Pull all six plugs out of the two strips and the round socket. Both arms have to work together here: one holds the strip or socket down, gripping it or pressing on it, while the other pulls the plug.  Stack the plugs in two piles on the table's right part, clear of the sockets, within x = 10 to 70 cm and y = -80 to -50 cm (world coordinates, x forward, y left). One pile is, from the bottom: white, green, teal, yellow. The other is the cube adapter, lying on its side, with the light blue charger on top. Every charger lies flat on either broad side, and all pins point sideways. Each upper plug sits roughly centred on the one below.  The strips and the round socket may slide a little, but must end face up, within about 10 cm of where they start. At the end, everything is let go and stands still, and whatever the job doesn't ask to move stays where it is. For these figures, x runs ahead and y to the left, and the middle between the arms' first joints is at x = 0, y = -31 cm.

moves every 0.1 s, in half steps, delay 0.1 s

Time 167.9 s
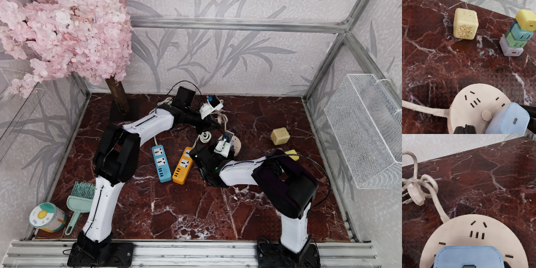C555 R531692371541534585589504455042 L524679384588547506519477405000

R500496500 L498510500
R500496500 L498510500
R500496502 L498508500
R500496502 L498508500
R500496502 L500508500
R500496500 L500508498
R500496502 L500508498
R500496502 L500508498
R500496502 L500508498
R498498502 L500508498
R497502505500504500490 L500508498
R493508507498506502490 L500508498
R490514510496510503490 L500508498
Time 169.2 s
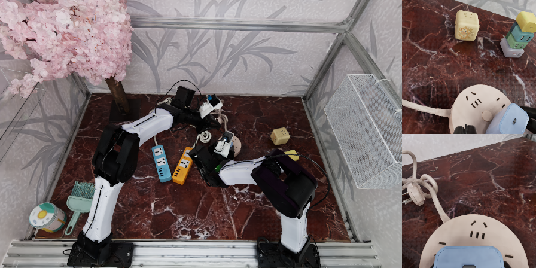C555 R531692371541534584589503455042 L524678384588547507520477405000

R488522512493514505490 L500506500
R490528510491516506490 L500506500
R495530507490520504490 L500506500
R502534500490522502490 L500506500
R507532495490524500490 L500506500
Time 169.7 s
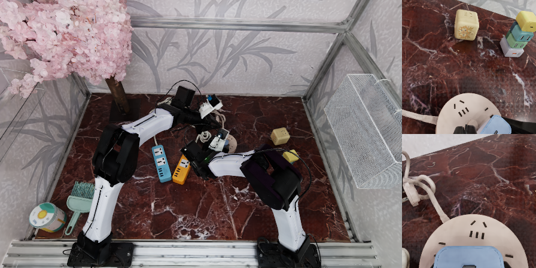C555 R527696375548538579585504447042 L524679384588547507520477405000

R513528492491524497490 L500504500
R518522487493524493490 L500506500
R520518484492522491490 L500506500
R521516482492520489490 L500504500
R523512482494516489490 L500504500
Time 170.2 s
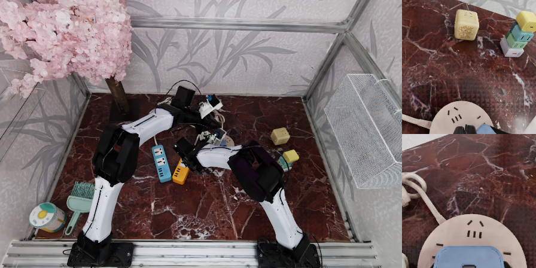C555 R526700377557541571577505436042 L524679384588547507520477405000

R523506482494512489490 L500504500
R521504482494508489490 L500504500
R520504484492504489490 L500504500
R518506485492502489490
R518506485492502489490
